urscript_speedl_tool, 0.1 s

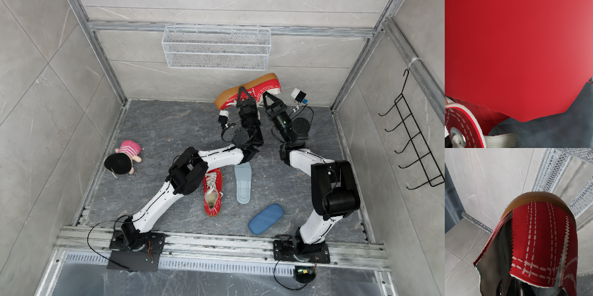R 156 593 629, -50 -36 79, 18 85 50, 6. L 79 616 654, -22 -38 90, -20 -89 -42, 86. Camera 938, 0 83 56, 100 0 0

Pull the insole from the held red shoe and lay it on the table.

speedl(in_tool([-0.001, 0.008, 0.004, -0.07, 0.02, 0.00]), a=5) # right
rq_move(192) # right
speedl(in_tool([0.000, 0.000, 0.000, 0.00, 0.00, 0.00]), a=5) # left
rq_move(132) # left
